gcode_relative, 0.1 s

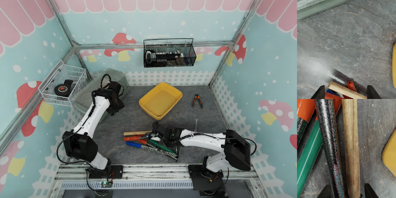R 205 -32 80, 47 21 -86, 88 -5 47, 41. L 325 250 202, 26 5 -96, 64 -76 13, 53. Camera -122 42 882, 62 0 -78, -1 -100 0

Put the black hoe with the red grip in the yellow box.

T1 G91 G1 X0.1 Y-0.1 Z-0.8 A0.1 B0.2 C0.0 S40.2
T2 G91 G1 X0.0 Y0.0 Z0.0 A0.0 B0.0 C0.0 S52.9
